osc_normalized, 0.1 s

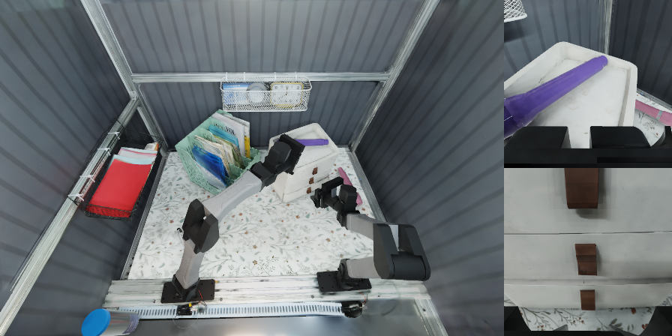R 353 -274 64, 83 35 -43, 38 -92 -1, 46. L 415 -149 254, 64 -69 -34, -74 -68 -1, 0. Camera -107 54 899, 62 -3 -79, -6 -100 -1

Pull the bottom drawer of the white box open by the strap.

[0.037, 0.015, -0.011, 0.000, 0.000, 0.000, -0.24, 0.000, 0.000, 0.000, 0.000, 0.000, 0.000, 1.00]
